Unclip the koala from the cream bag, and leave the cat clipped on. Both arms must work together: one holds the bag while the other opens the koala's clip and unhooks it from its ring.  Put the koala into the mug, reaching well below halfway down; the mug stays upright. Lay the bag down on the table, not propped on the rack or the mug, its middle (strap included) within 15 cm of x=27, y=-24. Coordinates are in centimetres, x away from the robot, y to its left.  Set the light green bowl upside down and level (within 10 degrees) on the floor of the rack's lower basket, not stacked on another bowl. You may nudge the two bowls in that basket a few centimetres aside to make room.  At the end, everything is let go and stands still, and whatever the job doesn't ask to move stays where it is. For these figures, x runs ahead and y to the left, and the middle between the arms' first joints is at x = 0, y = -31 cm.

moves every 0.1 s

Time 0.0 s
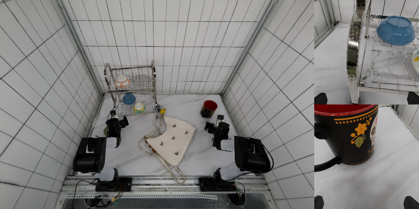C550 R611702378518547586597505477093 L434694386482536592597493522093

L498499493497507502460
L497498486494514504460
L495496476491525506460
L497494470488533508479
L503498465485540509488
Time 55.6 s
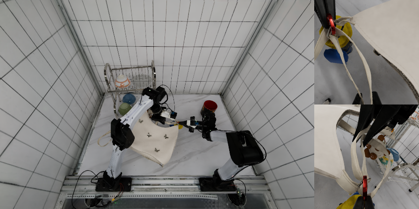C550 R542678361403510521514456589003 L518674358538591485460502408010

R502500500 L498501494
R502500500 L498501495
L497501496
L497501496
L497501496
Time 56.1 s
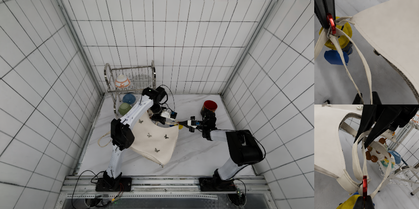C550 R542677360402509518512456589003 L519674358539591484460502408010

L497501497
L496501497
L496501496
L496501496
R499501502500500501498 L496501496
R498501503 L496501496
R497500504503500501498 L496501496
R496498504505500501498 L497501495
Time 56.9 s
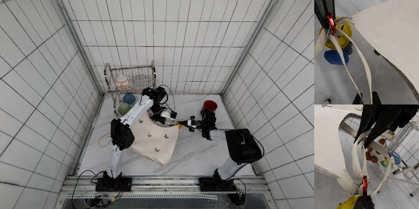C550 R542677361402508517511455589003 L519674358539591486460502408010

R496497504508501501498 L497501495497501501491
R496495505511501500498 L497500494497501501491
R497494504511502500498 L497500493497501501491
R497494504510502500498 L497500492496501501491
R497494504509502500498 L497500493496501501491
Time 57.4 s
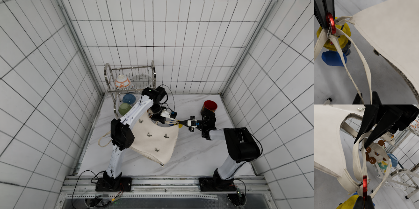C550 R542677362402507517511449585003 L519674359539591486460503408010

R497495503507502500498 L497500492496501501491
R497495503506502500498 L497500492496501501491
R497496503505502500498 L497500492496501502491
R497496503505502500498 L497501492496500502491
R497497503504502500498 L497501492496500502491
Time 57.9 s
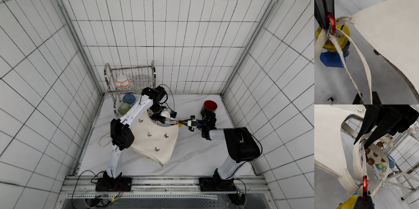C550 R542676362402506518512446583003 L519674359539591487460504408010

R497499502 L497502491496500502491
R498499502 L497502491496500502491
L497502491496500502491
L497502490496501502491
L498503490496501502491
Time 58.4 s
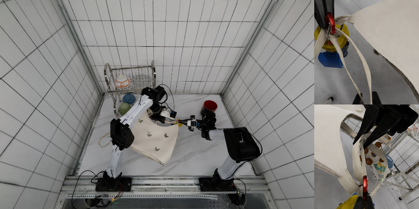C550 R541676363402506519513444582003 L518674360539591487460504408010

L497502490496501502491
L497502490496501502491
L497502490496501502491
L497502491496501502491
L497502491496501502491
L497502491496501502491
L497501491496500502491
L497501491496500502491
L497501491496500502491
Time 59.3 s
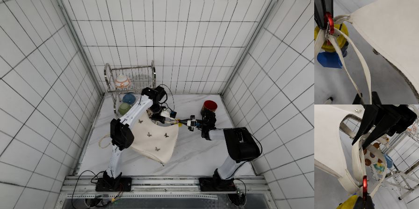C550 R541676363402506519513444582003 L518674360539591487461504408010

L497501491496501502491
L497501491496501502491
L497501491496501502491
L497501491496501502491
L497501491496501502491
L497501491496501502491
R500502498496498498498 L497501491496501502491
R499503497494497497498 L497501492496501502491
R498505495489494494498 L496501492496501502491
R497506493486492493498 L497500492496501502491
R497506492483490492498 L497500491496501502491
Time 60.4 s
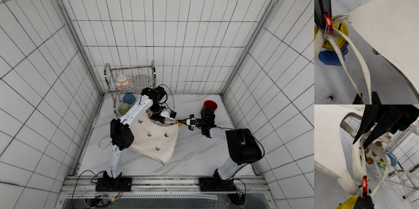C550 R541676363402511516508448585003 L518675360538592488461504408010

R497507490481490491498 L498500491495501501491
R498506487480489491498 L499499490495501501491
R499506485479489490498 L500499489495501500491
R499507483479489491498 L500499489495501500491
R498508481478488491498 L500499489495502500491
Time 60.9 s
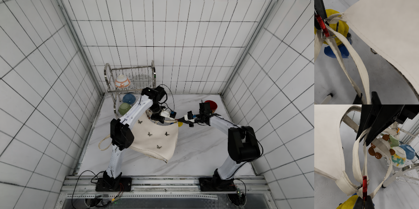C550 R540676364404527505495464593003 L517675360537592489462504408010

R499508479479489492498 L501498488495502499491
R499507478479490493498 L501498489495502499491
R500506478481492496498 L502498489495502498491
R500505480483494498498 L502496491495502498491
R500503484486496502498 L502495493496501497491
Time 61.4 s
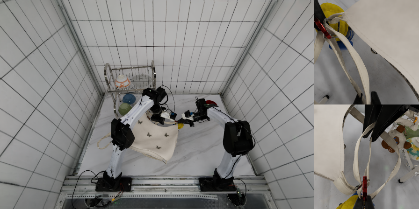C550 R541678362409541493483479596003 L517676359535593486460501408009

R499501487489497504498 L501494495497500497492
R498499490492498506498 L500492496498499497492
R497498492493498506498 L500492498499499497492
R497498493493498507498 L500493498
R497499495494499506498 L500493499
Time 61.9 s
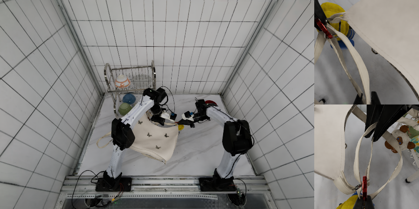C550 R541679360409540489482485597003 L517677357535592483459498409009

R498498496495499505498 L500493501
R499497498498500504498 L501493502501499497492
R499497499499500503498 L501493503501499497492
R499497500 L502494504502499497492
R499498499 L502494504503500498492
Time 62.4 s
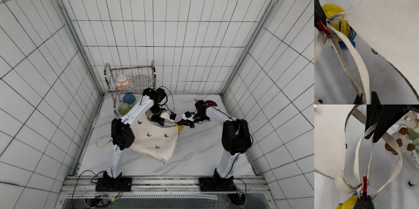C550 R540678359408537488482487597003 L517676356535592481460496408009

L502494504503500498492
L502495504503500498492
L503496504503500498492
L503496504503500498492
L503497504503500498492
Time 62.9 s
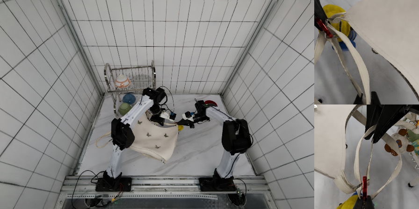C550 R540678359407536488482486597003 L516676356535592481460496408009

L503497504503500498492
L503497504503500498492
L504497504503500498492
L504498505503500498492
R501502500 L504499505503500498492
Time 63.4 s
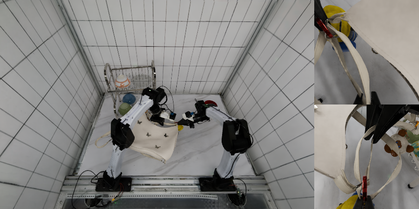C550 R540677359407534488482486597003 L516675356536592481460497408009

R501502500 L504499505503500498492
R501503499497498497498 L504499504
R501504498494496495498 L504500504
R500505499489496494498 L503500504
R499507499485497493498 L503502503
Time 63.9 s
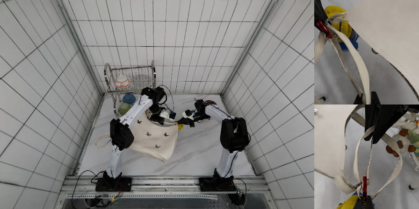C550 R540676360407534484480491598003 L516674357537591483461499408009

R498508498483498493498 L503504502
R497507498482499494498 L503504501
R497504494483500495498 L501505503
R497499492484500496498 L494511508501498505493
R497500492487500496498 L493511508500498505493
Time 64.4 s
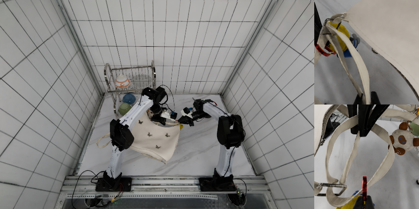C550 R540678362409536481480503598003 L519672355541589482458500409008

R497500493489499497498 L493511507500498505493
R498500492491499497498 L493510507500498505493
R498500493492499497498 L493510507500498505493
R498500493493499498498 L494510507500498505493
R498500493493499498498 L494510507501498505493
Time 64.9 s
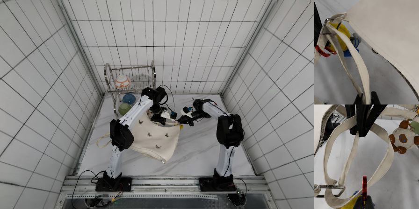C550 R539678362409536479480506598003 L519672355540590482458500409008

R498500493493499498498 L495509507501498504493
R499499493494500498498 L496508506501499504493
R500498494496500499498 L497508505500499503493
R500497496 L498507504501499503493
R500496497 L498505504501499503493
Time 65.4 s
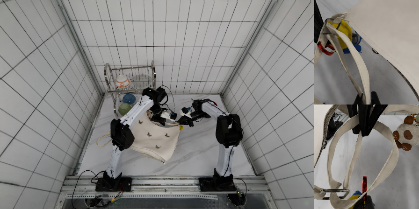C550 R539679360411538477480511597003 L519674355539590481458499409008

R499495498 L497503503
R499495499 L498503503
R499495499 L498502502
R499495499 L499502501
R499495499 L499502501
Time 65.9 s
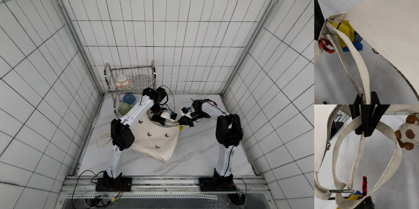C550 R539679360411538476480512597003 L518674356538591482458499409008

R499495499 L499501501
R499494500 L498501501
R499494500 L499501501
R499494500 L499501501
R499494501 L499501501
R499495501
R499495500
R499495500
R501498501
R502501501
R504506502
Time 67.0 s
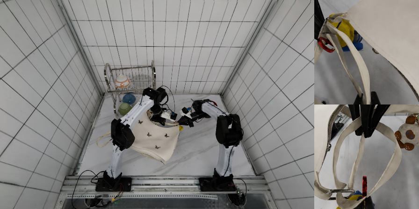C550 R539679360410537477480513597003 L518674356537591482458499409008

R506510502
R511511504501503500498
R515512506500505498498
R520511509500507497498
R524507513503509495498 L500499497
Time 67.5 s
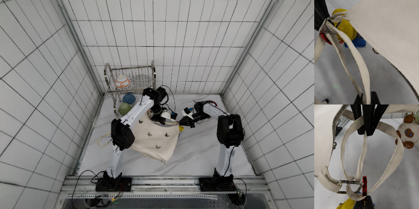C550 R542680360408533480485514598003 L519674357537592485459501409008

R532500520503515493498 L502505495501501498493
R537494525503520492498 L503511493504501498493
R542488532503525491498 L504518490508501498493
R545480540504528491498 L500519487511500500493
R548476548506530491498 L497524484511499503493
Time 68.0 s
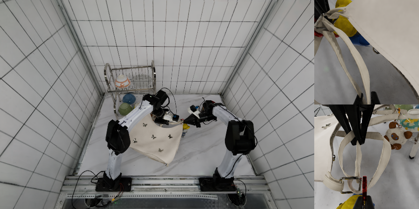C550 R551675362408539498507521598003 L526678360551586498462521410008

R551475554507532491498 L493531480509499507493
R556476559509534490498 L491538477504499511493
R561475564511536489498 L491544471500500514493
R566472570515537488498 L493547467494501516493
R570467574517538487498 L494552463489501519493
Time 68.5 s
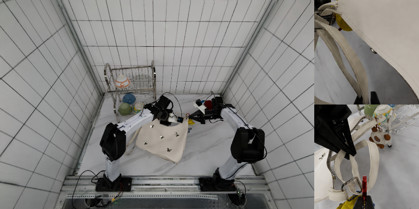C550 R559669368412545517534532588003 L536679367559577524473547416008

R574463578520539485498 L496559461484502521493
R579461582522541482498 L499568458480503522493
R581461583523541480498 L507565460480504519493
R563468566515536483498 L524539477489502509493
R557477557508535486498 L528530490491499503493
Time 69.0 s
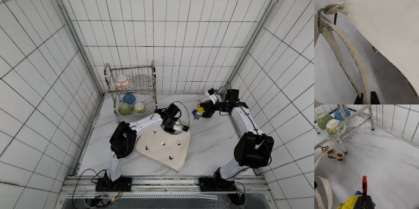C550 R579658387432550553568517571003 L540696360543589516465533413008

R560479555506536487498 L528528497491497501493
R562480554506536487498 L530528499492497499493
R562483552506535487498 L532529499491498498493
R555490547505530489498 L530531498491498497493
R550494542505526490498 L529531496490499496493
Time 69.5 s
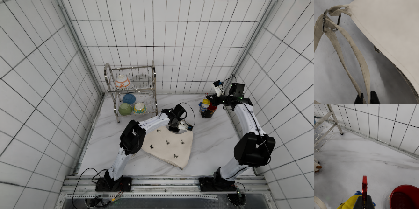C550 R590652397453555569586512549003 L547703366538590520467533412008

R542496534505520491498 L526531495490500495493
R536495529506516491498 L526532495489500494493
R531495526507513492498 L525535495490500494493
R529496525507512492498 L524537494489500494493
R528496525507511492498 L522539492489500495493
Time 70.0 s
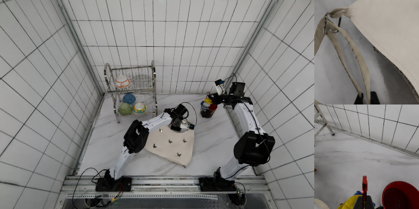C550 R593652400459557571590511543003 L550705369537590522469535411008

R527495524508511492498 L521539491489501495493
R524495522507509493498 L519539488488501495493
R519493517507507494498 L517538486488501495493
R512492512506505495498 L517538485488501495493
R507492508505503497498 L517538484488501495493
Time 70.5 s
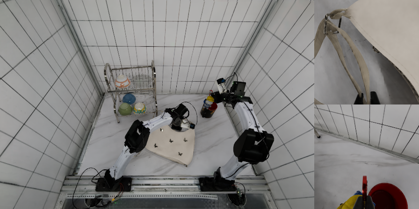C550 R599652405468556576593504536003 L551705371538590523469536412008

R503495504503501498498 L516538484487501495493
R500497502 L516538484487501496493
L516538484487501496493
L516538483487501496493
R498501499 L515538483487501496493
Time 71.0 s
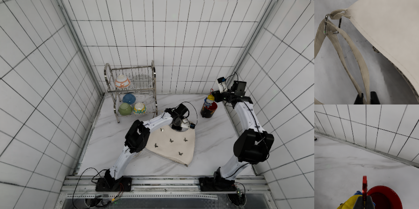C550 R600651406470554578594502535003 L552705371538589523470536412008

R498502499 L514538483487501496493
R498502499 L514538483487501496493
R498502499 L514538483487501496493
R498501499 L514538482487501496493
R499502499 L514538482487501496493
R499502499 L514538482487501496493
R500500500500500500498 L500500500500500500493
hold
L501502498
L502502498
L506502495499499500493
L509501492498498500493
L515501488497497500493
L518501487496495501493
L523502483495495500493
L527502479495496499493
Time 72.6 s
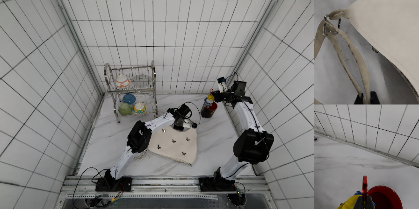C550 R600651406470554578594502535003 L555705371535590526475536410008

L527504476494497499493
L526506474493497499493
L524508475493497499493
L523509475493497499493
L520509476493498499493
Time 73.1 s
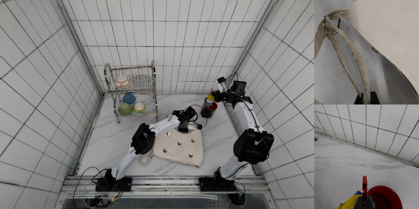C550 R600651406470554578594502535003 L561705368533590528481535408008

L518510478492499499493
L515510480493501499493
L512509481493502499493
L511509481493502498493
L511509481493502498493
L511509481493503498493
L511509481493503498493
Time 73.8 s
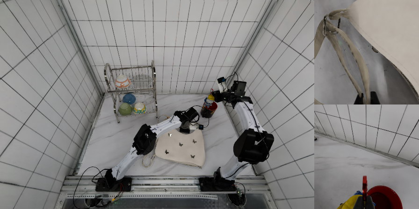C550 R600651406470554578594502535003 L562706367532591528483535408008

L511509482493503499493
L510509483494503499493
L508508486494502499493
L504507489495502499493
L502507492495502499493
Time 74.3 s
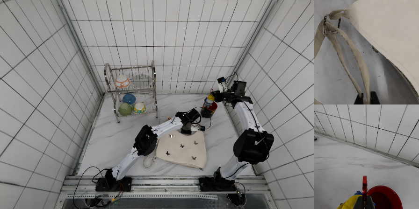C550 R600651406470554578594502535003 L564706365532591527482534408008

L502507493495502499493
L501507493496501499493
L501507494496501499493
L500507495497501500493
L499506496497501500493
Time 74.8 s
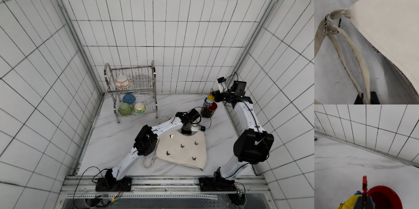C550 R600651406470554578594502535003 L565706364534591525482532407008

L499506496
L498506497
L498506497
L498506497
L497506497
L497506498
L497506498
L497506498
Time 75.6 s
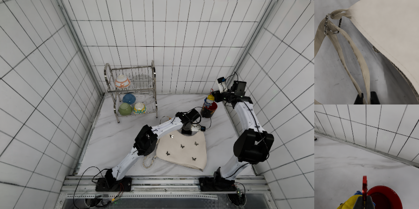C550 R600651406470554578594502535003 L566706363535590524481532407008

L497506498
L496506498
L496505498
L496505500
L494500506503498503493
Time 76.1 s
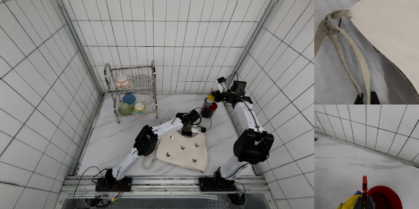C550 R600651406470554578594502535003 L567708361536591520480528406008

L494500507503498503493
L494499508503498503493
L494499508503498502493
R507501505 L490500509503498502493
R515503511 L486501510502499502493
R525506519 L480504510
R532512523 L475506511
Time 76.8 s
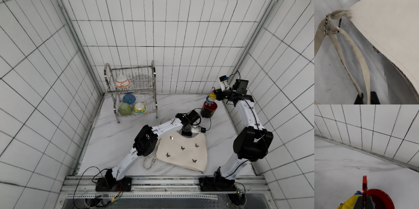C550 R603650409470553579594501534003 L567708361537591520481529406008

R530518521 L470509513
R525521518498498501498 L467513515500500504493
R513530510498497501498 L468516515499501505493
R505537505499497501498 L469519515499502506493
R500544501 L473520513500502506493
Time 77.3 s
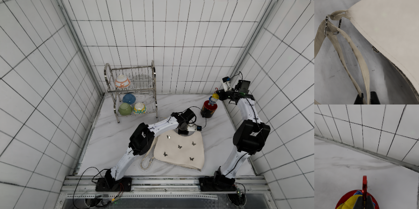C550 R613660416470555578594503534003 L560707364538590522484530406008

R499549500 L477520510500503506493
R500547501 L483518506500503505493
R501543503 L488515502500504505493
R501538504503499499498 L491514499500505504493
R501535504 L492513499500505504493
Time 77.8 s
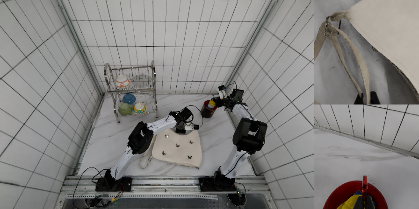C550 R613677415469555577594504535003 L557709366537590522484529406008

R501528503 L492513499500504504493
R501524502 L492513499500504504493
R501520501 L492513499500504504493
R500519500 L492513499500504504493
R500516499 L492513499500504504493
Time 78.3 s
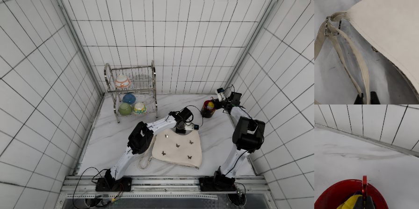C550 R613682416469554579594502535003 L557709366537590522484529406008

R499515498 L492513499500504504493
R499513498 L492513499500504504493
R499513497 L492513499500504504493
R499514497 L492513499500504504493
R499514497 L492513499500504504493
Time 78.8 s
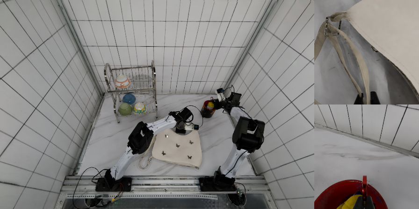C550 R613683416469553579594502535003 L557709366537590522484530406008

R499513497 L492513498500504504493
R500508498 L492513498500504504493
L492513498500504504493
L492513499499504504493
L492513498499504504493
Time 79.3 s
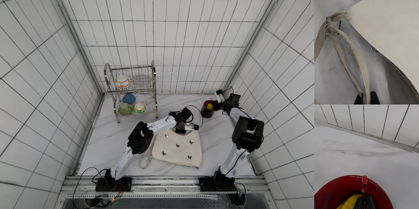C550 R613685416469554578593503536003 L557709366537590522484530406008

L492512499500504504493
L492512499500503504493
L492512499500503504493
L492512499500503504493
L492512499500503504493
R500499500500500500522 L492512499500503504523
R500499500500500500522 L492512499500503504523
R500499500500500500516 L493511499500503504518
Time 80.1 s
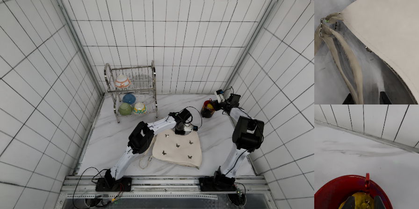C550 R613685416469554578593503536023 L556712365536591519483526405029

L495500504503503503500
L494498505504503503500
L495498505504502503500
R503493494 L496490502504501502500
R505486487 L498481501504501501500
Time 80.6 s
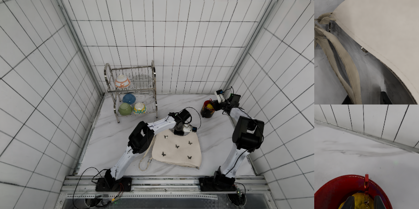C550 R613685415469554578593503535023 L553715364532593516480524405030

R509477477 L499469499504500499500
R509467469 L504455500505500497500
R508461467 L507442501506500495500
R505462468 L509430502507500494500
R501475473 L511425504508500493500
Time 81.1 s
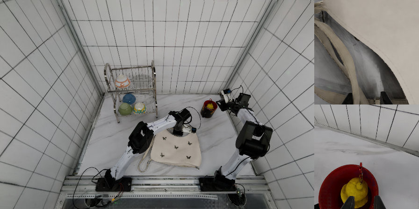C550 R619674407470553580594501534023 L550711361527596512478519404030

R499485478497498501500 L512423506509499492500
R496493484497499501500 L510430507509499492500
R495496489 L508439507508499492500
R495493492 L506452506507499493500
R496493493 L507459506507499493500
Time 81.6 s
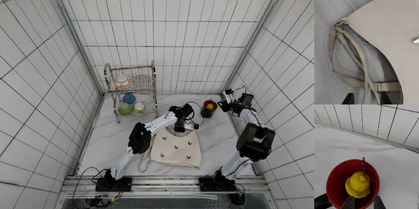C550 R620673403469554578594503535023 L551700361527595513477519405030

R496493494 L509463507508499493500
R496493494 L510463509508499492500
R497493495 L512463510509499491500
R497496497 L512464510509499491500
R498500499 L511468509508499492500
